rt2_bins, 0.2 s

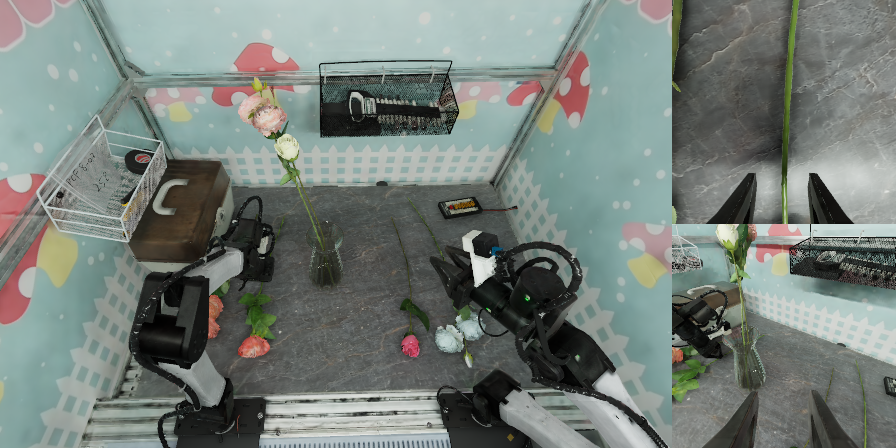R 215 -171 341, 82 54 -18, 54 -84 0, 36. L 360 249 40, 34 -4 -94, -12 -99 0, 35. Camera -126 52 889, 61 -2 -79, -2 -100 1

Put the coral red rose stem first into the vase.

0 128 128 128 128 129 130 157 130 128 118 128 129 127 173
